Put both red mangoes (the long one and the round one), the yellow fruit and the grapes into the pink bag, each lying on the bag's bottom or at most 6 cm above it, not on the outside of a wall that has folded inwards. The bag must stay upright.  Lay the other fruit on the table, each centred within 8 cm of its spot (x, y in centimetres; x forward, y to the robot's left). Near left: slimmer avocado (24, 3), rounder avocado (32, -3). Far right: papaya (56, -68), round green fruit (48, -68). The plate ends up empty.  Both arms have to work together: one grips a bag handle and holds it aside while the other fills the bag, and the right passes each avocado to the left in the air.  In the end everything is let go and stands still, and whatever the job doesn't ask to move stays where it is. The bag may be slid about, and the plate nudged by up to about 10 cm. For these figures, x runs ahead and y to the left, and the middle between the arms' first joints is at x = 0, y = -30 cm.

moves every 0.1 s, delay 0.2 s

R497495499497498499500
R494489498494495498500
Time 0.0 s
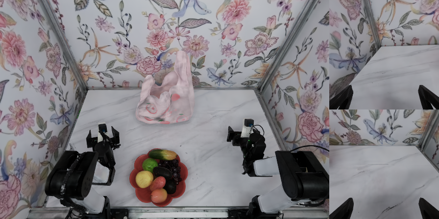C550 R594694379506528596600496495095 L425687372463510592592520535095

R489478496488491496500
R484469497484487494500
R480472493478484492500
R478484487472483491500
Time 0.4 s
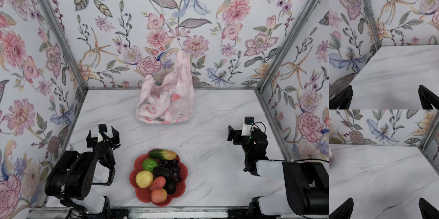C550 R592685379502530595600493500095 L425687372463510592592520535095

R474500480467482491500
R469505475466482491500
R460509469468482492500
R456509465471483492500
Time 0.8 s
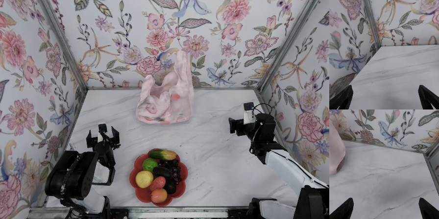C550 R586674379492549587598487517095 L425687372463510592592520535095

R465512468477487494500
R468514470479490493494
R469514472481491493494
R463510473482491493500
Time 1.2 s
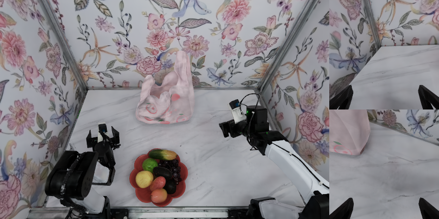C550 R573674371482567572593487536093 L425687372463510592592520535095

R475506479487494495500
R477505480488496495500
R475505479487496495500
R465505477486494495500
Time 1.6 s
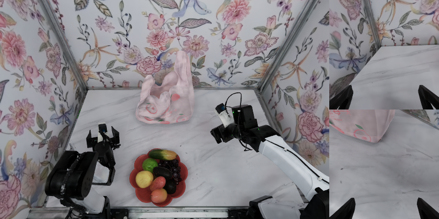C550 R563677365479577560587487547090 L425687372463510592592520535095

R474503481489496496500
R476504480488497496493
R474504479487496495493
R466503477486494494500
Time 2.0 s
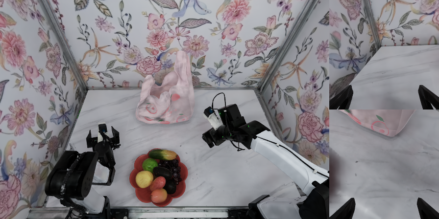C550 R552678359477584549582490556087 L425687372463510592592520535095

R475503481489496495500
R477504479488496495500
R475504477487496494500
R466504475486494494500
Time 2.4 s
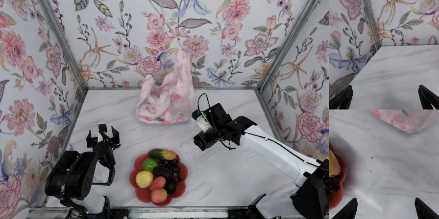C550 R541679354477590538577493563083 L425687372463510592592520535095

R475504479489495495500
R477505478488496494493
R475504476487495494493
R465503473485493494500
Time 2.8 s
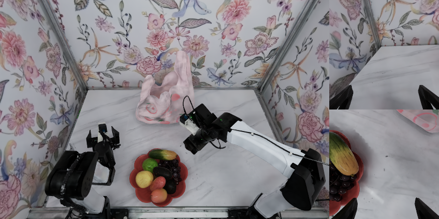C550 R532681349479594527572496569080 L425687372463510592592520535095

R474504476487494495500
R476505474486495494500
R476505473485494494500
R467504470484492494500
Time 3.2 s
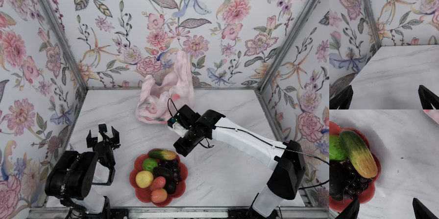C550 R521682344481597517566500575077 L425687372463510592592520535095

R476505473486494494500
R479505472486495493493
R482504474486495493493
R480503475486495494500
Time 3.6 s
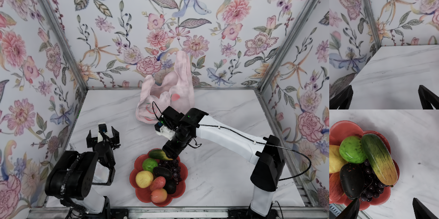C550 R509683340483598506560506580074 L425687372463510592592520535095

R483505475487495494500
R492505477488496494500
R495503479490497494500
R496502481491497495500
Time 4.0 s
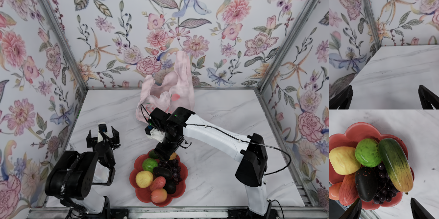C550 R501683336485599497556511582071 L425687372463510592592520535095

R495502482492497496500
R496503483493497496500
R497503484493497496500
R497503485493497496500
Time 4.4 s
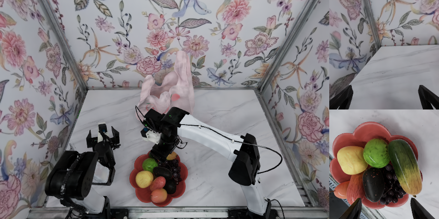C550 R498683334486599493554514583071 L425687372463510592592520535095

R496503485493498496500
R499503486494498496500
R501503487494498496500
R504502488495499496500
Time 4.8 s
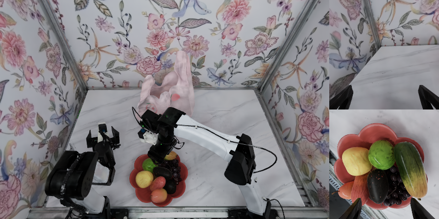C550 R496684333486599491553515584071 L425687372463510592592520535095

R504502490495499496500
R504503490495499496500
R504503490496499497500
R503503491496499497500
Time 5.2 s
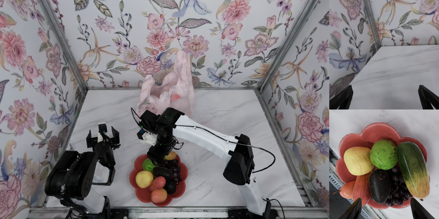C550 R496684332487599489553516583071 L425687372463510592592520535095

R502502493497499498500
R502502496
hold
hold
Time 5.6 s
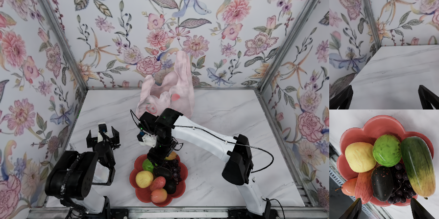C550 R497684329490598485552518583071 L425687372463510592592520535095

R500498501
R499498501
hold
hold
hold
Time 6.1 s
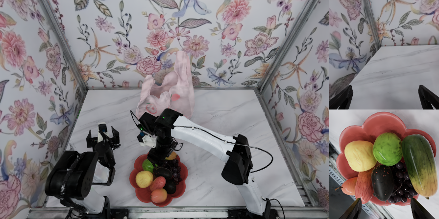C550 R497684329490598485552518583071 L425687372463510592592520535095

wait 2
R500506498497500501500
R499513496494500502500
R498524493491500502495
R497530493491500503495
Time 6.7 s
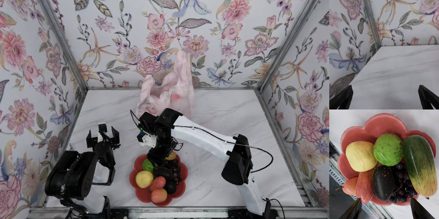C550 R496685328490598483552520583071 L425687372463510592592520535095

R495527494492500504500
R494524497495501504500
R493520500498501504500
R494519500499501503500
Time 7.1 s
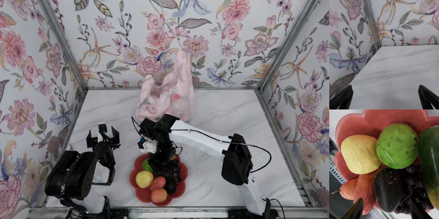C550 R496693325490596475551527581066 L425687372463510592592520535095

R495516500500501503500
R496513501
R497512501
R497510501
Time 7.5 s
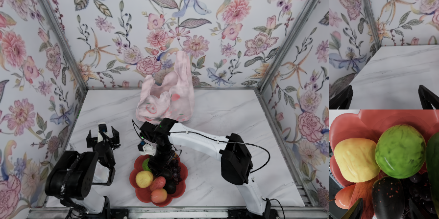C550 R496698324488596474551528581066 L425687372463510592592520535095

R497511499
R497511498
R498508498
R499507499
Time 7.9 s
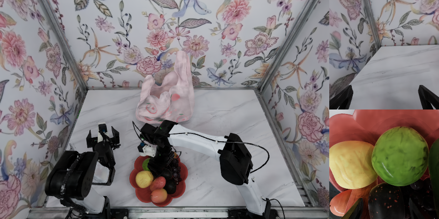C550 R495700324487596474550529581066 L425687372463510592592520535095

R501505500500502500494
R501505500500502499494
R501504500500502499488
R501504500500501499488
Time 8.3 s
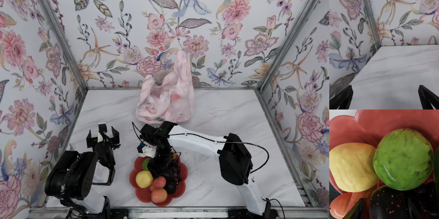C550 R494701324486595474550530581061 L425687372463510592592520535095

R501504500500501499488
R501503500500501499488
R501502500500501500488
R501501501500500500488
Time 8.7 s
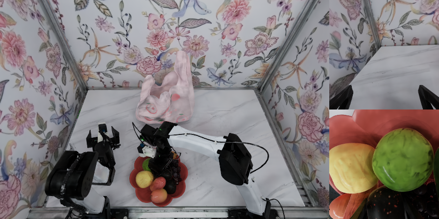C550 R494702324486595474551530581049 L425687372463510592592520535095

R501500501500500500494
R501499501500500500494
R501499500500500500494
R501499500500500500504
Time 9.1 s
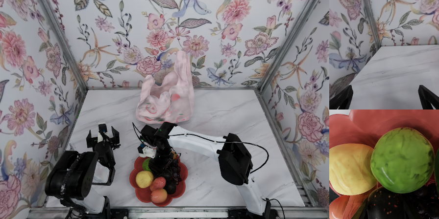C550 R494702324486595474552530580048 L425687372463510592592520535095

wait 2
R501488502 L506499497500505499500
R502477503 L512498495500509499500
R504463506501500502500 L515498493500512498500
R505454507502499504500 L517498494499513498500
R507453507503499504500 L516501495499513498500
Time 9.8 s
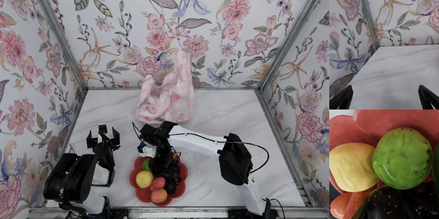C550 R494698324486595474551530580048 L427686370468509594594519530095

R509457507506498511500 L522501493498518498500
R509462508509497518500 L528502490497522497500
R509469508512496523500 L534500487498526496495
R501473512514496527500 L538500487498528496495
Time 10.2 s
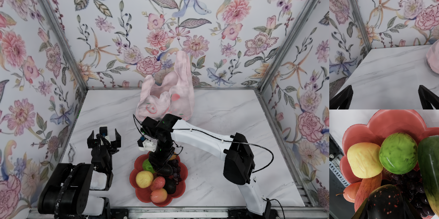C550 R497690326482595476550530581048 L432684367482509598597517517095

R494476514515496529500 L539505486496529496500
R490477516515495531500 L540507486495530496500
R489476517516495532500 L540506484495531496500
R488473518517495533500 L541506484494531496500
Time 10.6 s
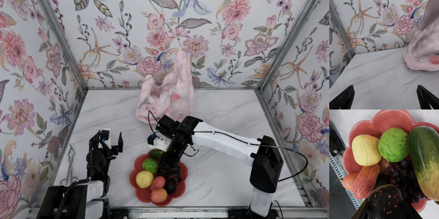C550 R503687326464592485543530585048 L441681363507507600599514492090

R487471517517495533500 L541505482494531496500
R486469517518494533500 L542504481495531496500
R487468517518494533500 L541503481495531496495
R488467516519494533500 L540501482496531496495
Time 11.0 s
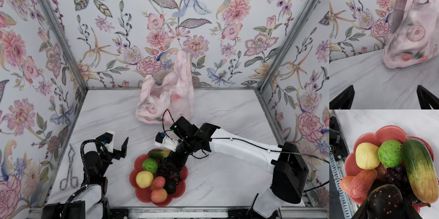C550 R505686329444583494535530589048 L451681359534509594593511465090

R489465516519494534500 L539497482497531495500
R490463515520494534500 L538492482499530495500
R490461515520494534500 L537488483500530495500
R491459515521494534500 L537487482501530496500
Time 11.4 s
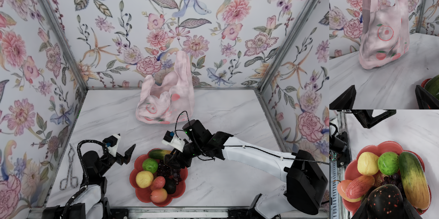C550 R506684332426567502527527592048 L462682353559510580580506440086

R492458514521494534500 L536485482502530496500
R493457513522494534500 L537485481503531496500
R495455512522494534500 L537484481503530495494
R496453511522494535500 L536485480503530495494
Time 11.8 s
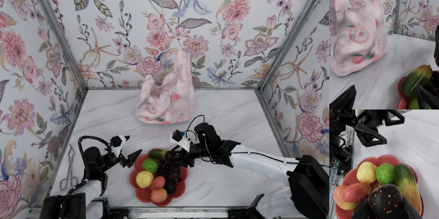C550 R507683335412548507519522596048 L471682349579510561561500421086

R497454510521495533500 L535484480503530495500
R497458509519495530500 L533484480504529495500
R498462507517495526500 L536484481504528496500
R500463506517496523500 L540485481504528496500
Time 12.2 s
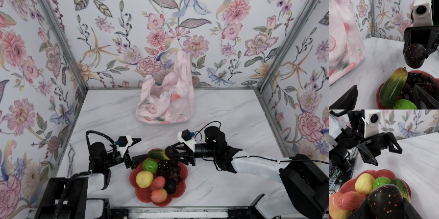C550 R507678338403523509513513598048 L482680343593506537537496407081

R500467503514497518500 L544486487504522497500
R500471500511498513500 L543490494503514497500
R500476500509498509500 L532492499502507498500
R501482500507499507500 L527494505
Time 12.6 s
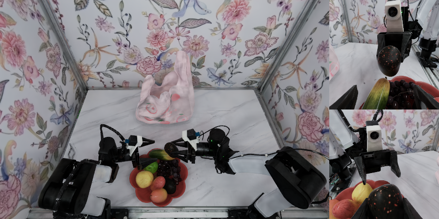C550 R507673339401508509509506599048 L495677338599502511511497401081

R501486500505499505500 L523494509
R501488501504500504500 L524496510
R501491501503500503500 L521497510
R500493501503500503500 L513498510501497499500
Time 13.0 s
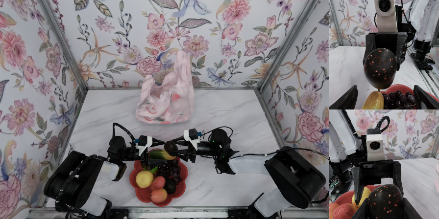C550 R507671339400504508508503600048 L503677337600502507507498400081

R500495501 L511497509501497499500
R500498500 L510497508
L512496507
R500503501 L512497507
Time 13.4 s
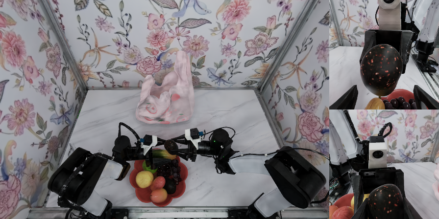C550 R507668339400501508508500600048 L507677338600502509509498400081

R500503501 L512497507
R500503501 L513498507
L510497506
L507498506
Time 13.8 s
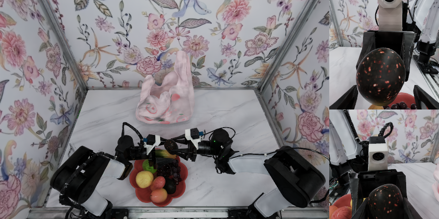C550 R507669340400501508508500600048 L510677338600502509509498400081

L504497505
L504497505500499500494
L504497504500499500494
L504498504500500500488
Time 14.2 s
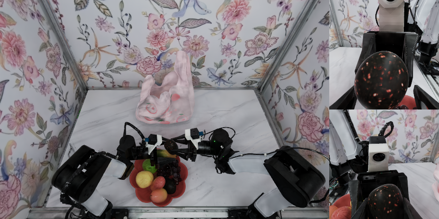C550 R507669340400501508508500600048 L510677339600502509509498400078

L503498503500500500488
L502500502500500500488
L501502501499500500488
L500503500499500500488
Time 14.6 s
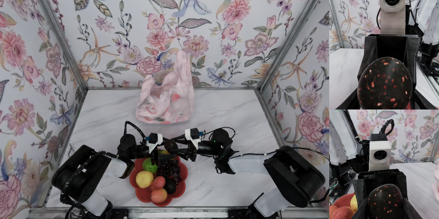C550 R507669340400501508508500600048 L511675340600501510510499400061

L500501500499500500488
L500500499500500500488
L500499499500500500488
L500500499500500500488
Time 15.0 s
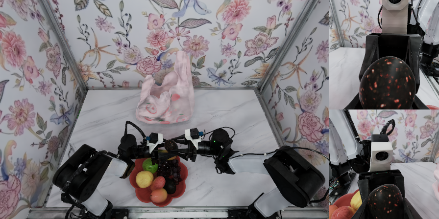C550 R507669339400501508508501600048 L512676340599501510510498401050

L500500499500500500488
L500500499500500500494
L500500499500500500494
L500500499500500500494
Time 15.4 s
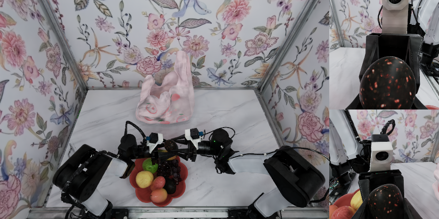C550 R507669339400501508508501600048 L512676340599501510510498401049

L500500499500500500504
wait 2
R500500499500500499522
R500500499500500499522
R500499499500500500514
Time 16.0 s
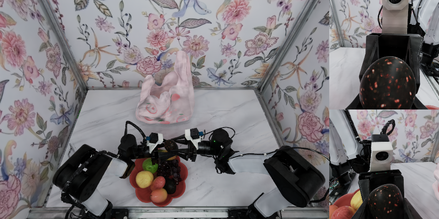C550 R507669339400501508508501600055 L512676340599501510510498401049

R500497499
R500496499 L498500501
R500496499
R511496499 L487500499
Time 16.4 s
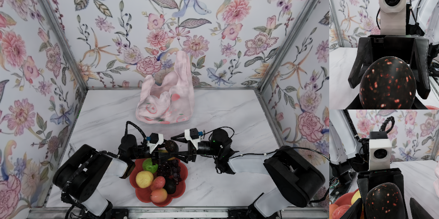C550 R507670339400502508508502600068 L512676340600501510510498400049

R522496498 L477500498
R528498498501500497500 L464500497500500501500
R526499496501499493500 L459499495500501503500
R522504494500498489500 L457501491499503504500
R510512494497498483500 L458507488497504510500
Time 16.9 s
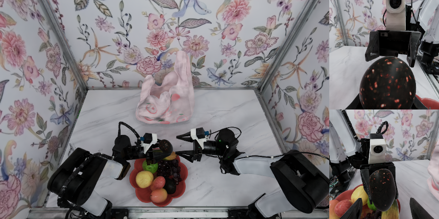C550 R514667340401503511511500599068 L502676341599502515515498401049

R499518496495499478500 L458515487493503515500
R493516499495499481500 L470517487491504514500
R491519499495500478500 L470520488488503517500
R491522498495501475500 L467525487485501521500
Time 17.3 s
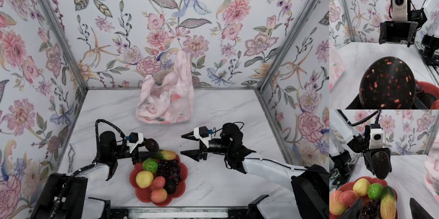C550 R516667340402517511511498599068 L489674341598511518518502402049

R489519499496502472500 L462524484485499524500
R490519500496503470500 L458522482485499526500
R492524501495503469500 L455522481484498529500
R494529501494504467500 L455524478483498529500
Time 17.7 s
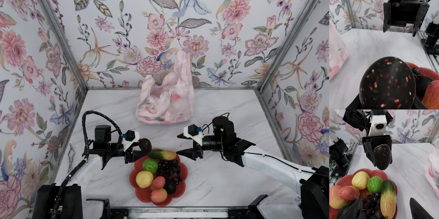C550 R512668340408537512511496599068 L481678343593529521522499403049

R495530500494504467500 L458523475483499528500
R496527499495504467500 L462521475483500526500
R496524499496504468505 L464518479484499525500
R497522499496503468505 L463515484486498524500
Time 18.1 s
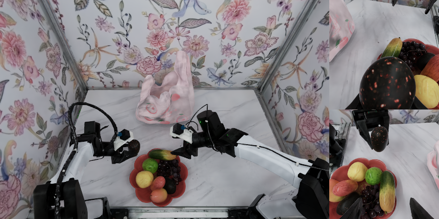C550 R508672341422561513513496599068 L467684341579557522530495405049

R498521499496503468500 L462514486487497524500
R499521499496503468500 L461514488487496523500
R500521498496503468500 L461513490487496523500
R501521497496504468500 L461512490487496523500
